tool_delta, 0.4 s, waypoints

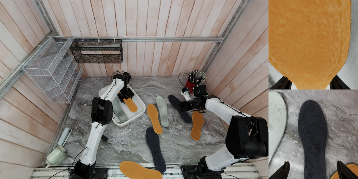R 354 724 445, -14 89 42, 95 0 30, 86. L -52 772 526, 16 99 1, 83 -14 53, 64. Camera 801, 0 77 63, 100 0 0

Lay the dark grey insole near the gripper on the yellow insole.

R500500500500500500501 L498501473498502501511
